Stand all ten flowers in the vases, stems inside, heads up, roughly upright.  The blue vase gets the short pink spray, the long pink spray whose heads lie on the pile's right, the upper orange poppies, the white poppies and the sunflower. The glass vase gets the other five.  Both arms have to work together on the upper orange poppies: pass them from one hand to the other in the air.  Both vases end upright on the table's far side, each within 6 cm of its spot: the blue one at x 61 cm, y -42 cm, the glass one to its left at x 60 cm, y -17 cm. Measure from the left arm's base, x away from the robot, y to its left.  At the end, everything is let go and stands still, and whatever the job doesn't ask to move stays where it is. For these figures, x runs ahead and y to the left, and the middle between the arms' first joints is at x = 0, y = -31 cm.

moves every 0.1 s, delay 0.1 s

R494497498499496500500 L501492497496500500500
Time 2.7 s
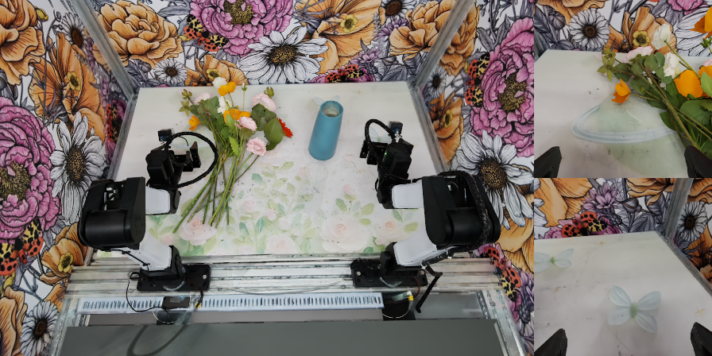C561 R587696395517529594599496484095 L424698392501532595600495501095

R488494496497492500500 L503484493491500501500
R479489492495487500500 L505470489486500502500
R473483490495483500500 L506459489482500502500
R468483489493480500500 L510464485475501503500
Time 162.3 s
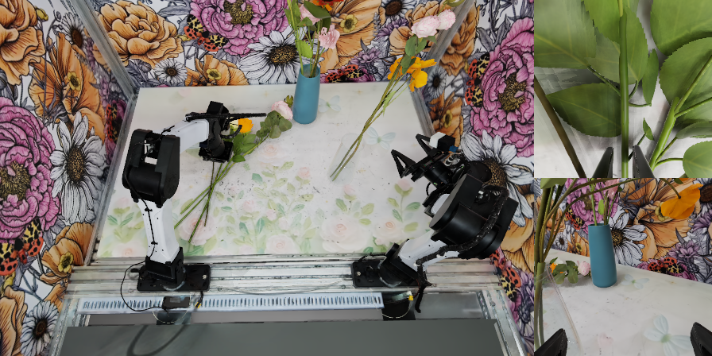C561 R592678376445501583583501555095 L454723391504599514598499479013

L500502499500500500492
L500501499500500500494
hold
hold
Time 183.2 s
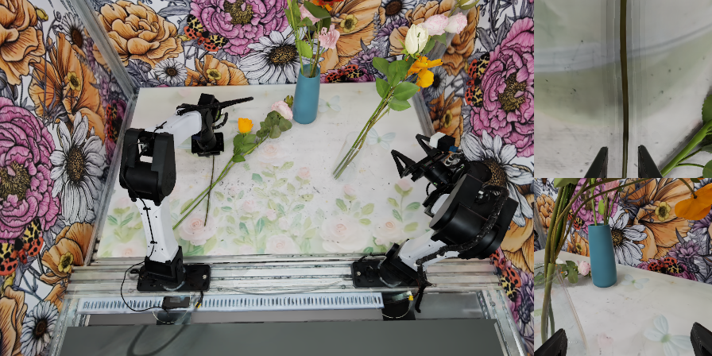C561 R592678376445501583583501555095 L446718394499599514600500509024

L501514501
L501513501
L500513501
L500510501
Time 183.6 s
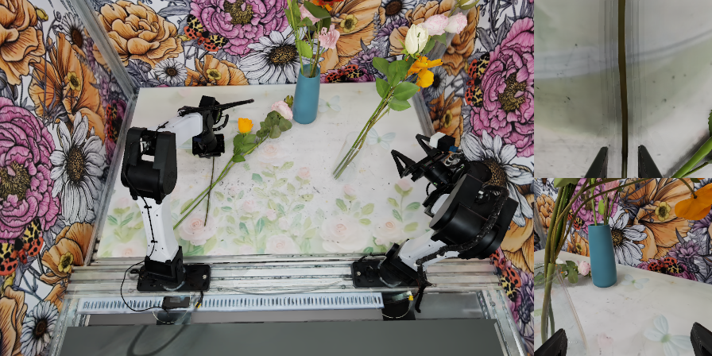C561 R592678376445501583583501555095 L446721394499599514600500509024

L500508500
L501505500
L501504500
L501504499
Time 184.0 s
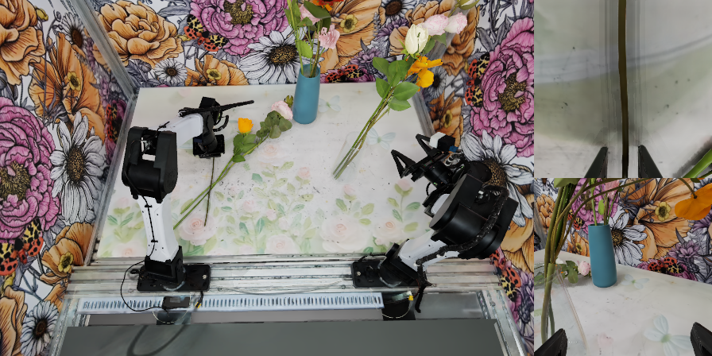C561 R592678376445501583583501555095 L446722394499599514600500509024

L501504499500501500476
L501504499500501500476
L501503499500501500492
L501502499
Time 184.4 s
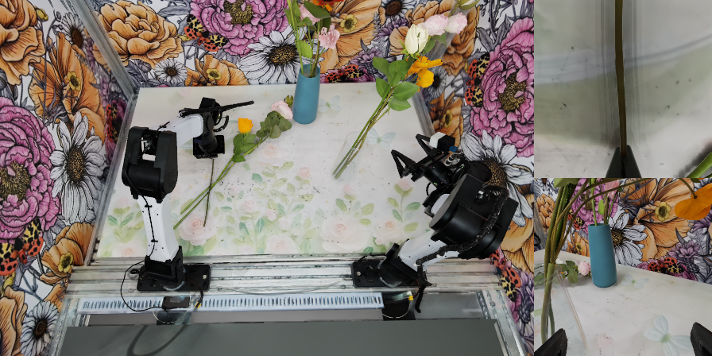C561 R592678376445501583583501555095 L446723394499599514600500509002

L501502499
L501502499
L501502499
L501502499
L501502499
L501502499
L501502499
L501502499
L501502499
L501502499
L501490499502500500499
L501478499504500500499
L502466499507501500499
L504454498509501500499
L510438496514503500499
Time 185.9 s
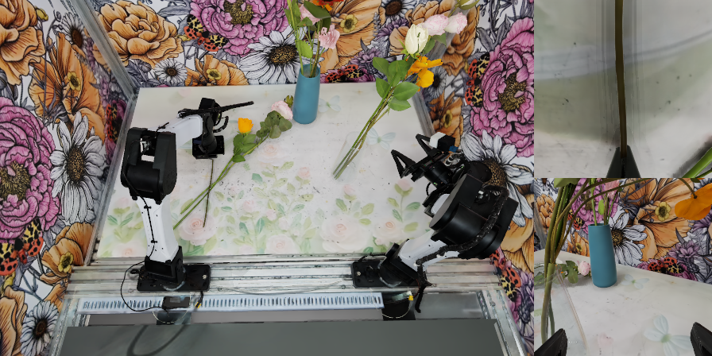C561 R592678376445501583583501555095 L446720394499599516600500509002

L514429491518504501499
L521425484520505501499
L525423482522506501499
L523422483524505501499
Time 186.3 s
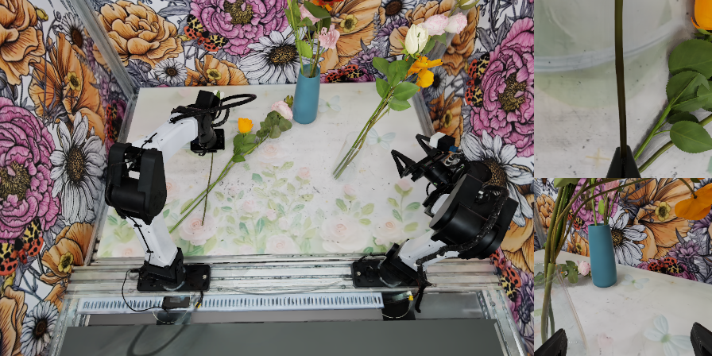C561 R592678376445501583583501555095 L452700390501594534600499502002

L520422484525503501499
L516424486527500500499
L513426489528498499499
L510428491529497498499
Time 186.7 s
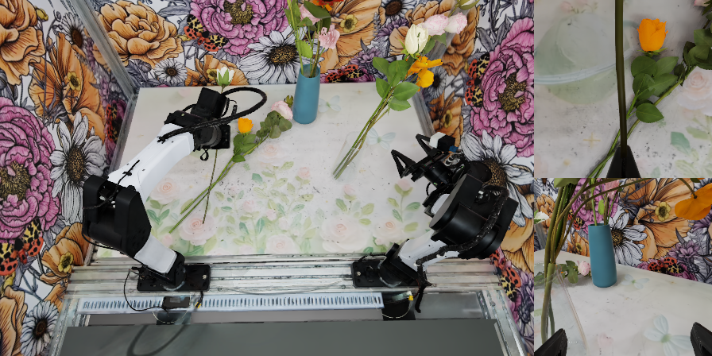C561 R592678376445501583583501555095 L459680384502584555600501495002

L509426494530496497499
L510424494532497496499
L511422493532497495499
L515420491532500492499
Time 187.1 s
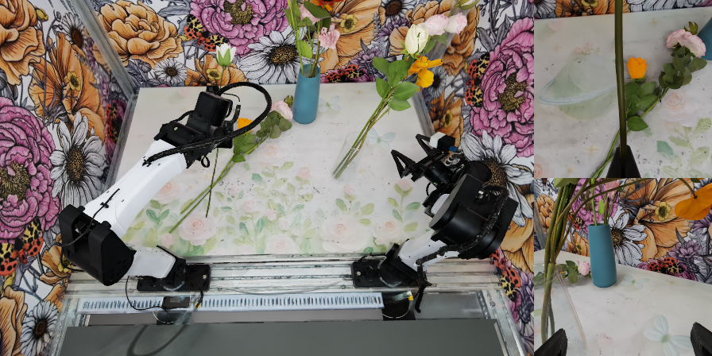C561 R592678376445501583583501555095 L463662381504568573600503493002

L520418489531502490499
L526419487529506488499
L530421484527510487499
L534422483524513485499
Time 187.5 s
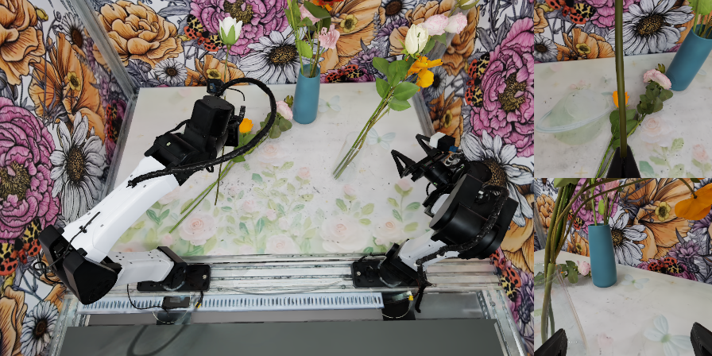C561 R592678376445501583583501555095 L472646376514549586599499485002

L536421482523516484499
L525432487519511485499
L527428485519514484499
L531424481519516482499
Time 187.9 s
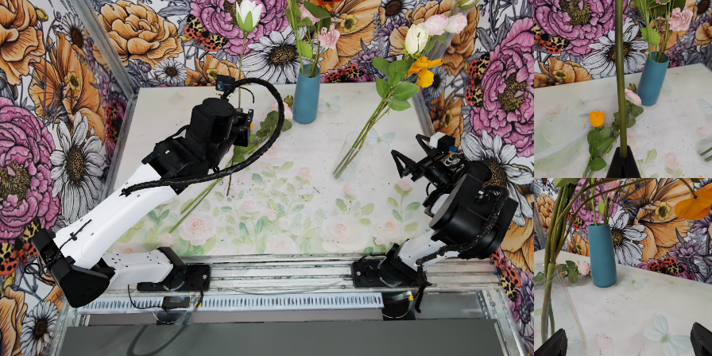C561 R592678376445501583583501555095 L481636373527538588596495472002

L526430482517514484499
L528425479518516482499
L530422477518517481499
L524430479516515483499
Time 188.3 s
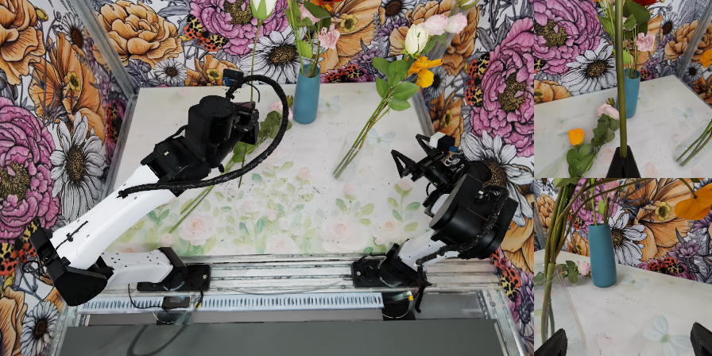C561 R592678376445501583583501555095 L490626370542528586591491458002

L528425477517516482499
L531425477517518482499
L526434479515515484499
L528430477516517483499
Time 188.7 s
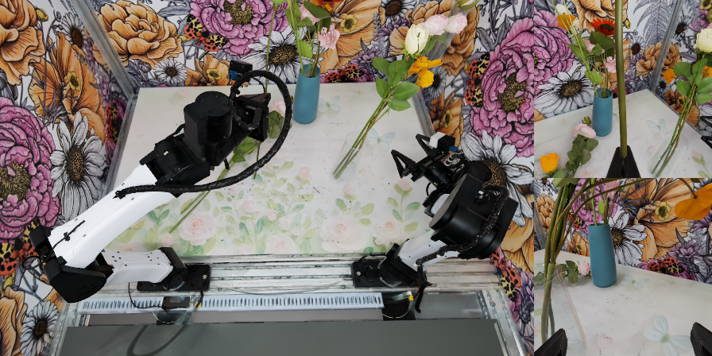C561 R592678376445501583583501555095 L500615366557516581582487445002

L529426474517518482499
L523432477515515483499
L525427473516517482499
L527423471517519481499
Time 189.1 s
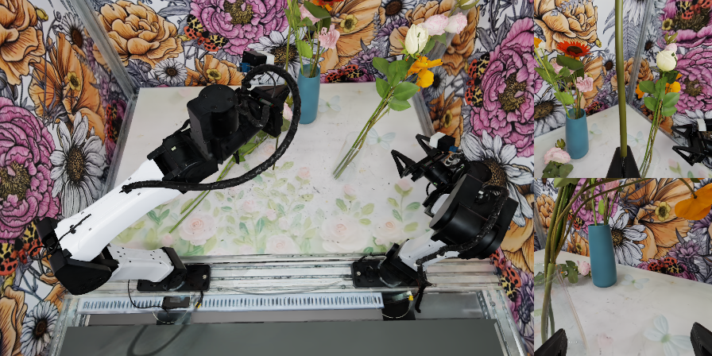C561 R592678376445501583583501555095 L509607363568507573573486434002

L521430474516516483499
L523435476516516482499
L526441479516515482499
L525443481515514482499
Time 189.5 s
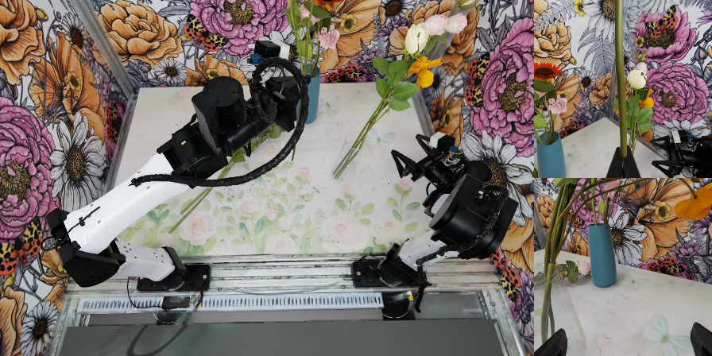C561 R592678376445501583583501555095 L519599360577495564563486423002

L526452488514511482499
L524460494514508482499
L521460496514506482499
L522467499513505482499
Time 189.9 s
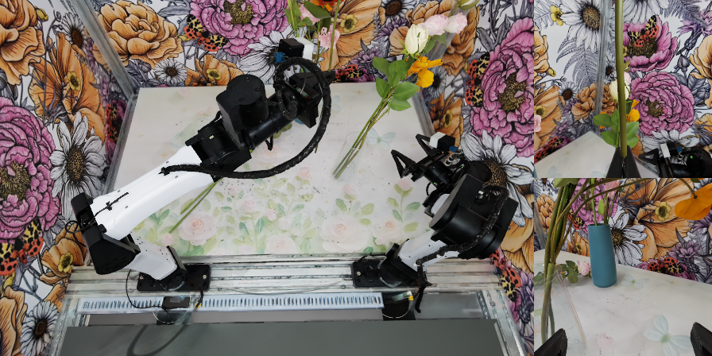C561 R592678376445501583583501555095 L531600363581488558557487419002

L520471500512505483499
L514469496512504484499
L511472495510504485499
L508473493510503486499
